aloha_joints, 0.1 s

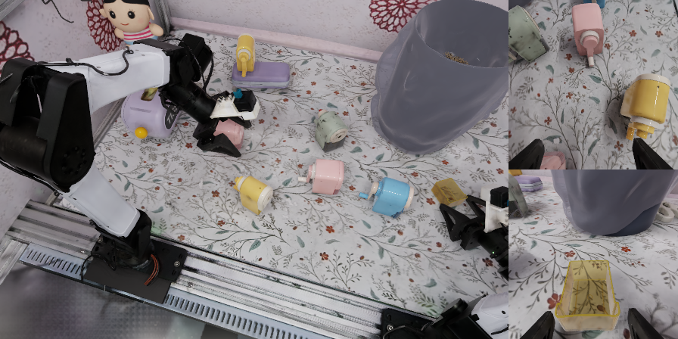R joints -38 108 17 45 -64 -42, 297 -345 21, 79 52 -31, 55 -83 0, 65. L joints -7 89 61 -54 44 80, 269 157 131, 2 -69 -72, -100 0 -4, 74. Camera -134 -5 695, 50 16 -85, 28 -96 -2
[-0.117, 1.556, 1.065, -0.945, 0.761, 1.402, 0.83, -0.659, 1.885, 0.291, 0.783, -1.119, -0.741, 0.72]

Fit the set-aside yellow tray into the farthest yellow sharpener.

[-0.186, 1.568, 1.043, -1.179, 0.812, 1.709, 0.84, -0.659, 1.885, 0.291, 0.783, -1.119, -0.741, 0.72]
